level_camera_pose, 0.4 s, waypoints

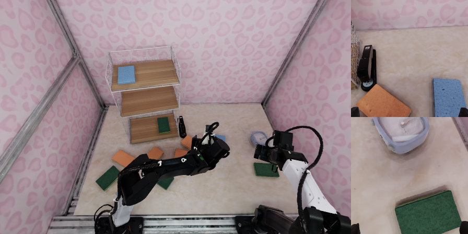R 444 763 395, 22 84 49, 94 -3 -35, 92. L 145 719 465, 9 40 91, 100 -1 -9, 92. Camera 894, -1 77 64, 100 1 0
R611691349522584549594497465092 L536680366509540591600499491092

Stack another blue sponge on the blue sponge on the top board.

R614683352520578560595499469093 L547693364512540591599500487093
